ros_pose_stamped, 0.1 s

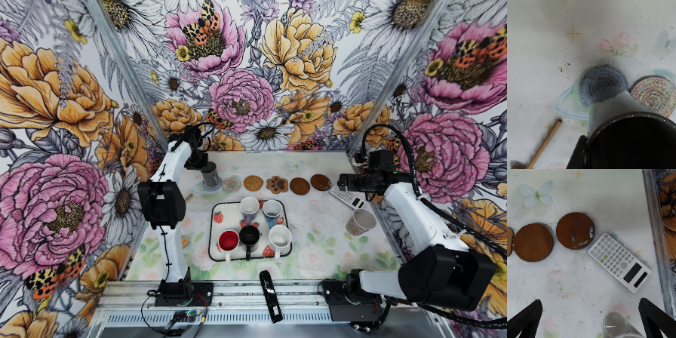R 356 -356 196, 54 -4 -84, -8 -100 0, 93. L 489 306 151, 29 3 -96, 6 -100 -1, 6. Camera -65 58 794, 65 -1 -76, -1 -100 0
right_pose: {position: {x: 0.3560, y: -0.3565, z: 0.1961}, orientation: {x: 0.958, y: -0.038, z: 0.285, w: 0.012}}
right_gripper: {position: 0.0934}
left_pose: {position: {x: 0.4890, y: 0.3062, z: 0.1512}, orientation: {x: -0.989, y: -0.029, z: -0.144, w: 0.010}}
left_gripper: {position: 0.0061}

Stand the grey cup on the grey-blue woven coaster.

right_pose: {position: {x: 0.3560, y: -0.3563, z: 0.1961}, orientation: {x: 0.958, y: -0.037, z: 0.285, w: 0.012}}
left_pose: {position: {x: 0.5064, y: 0.3172, z: 0.1680}, orientation: {x: -0.985, y: -0.053, z: -0.164, w: 0.009}}
left_gripper: {position: 0.0000}
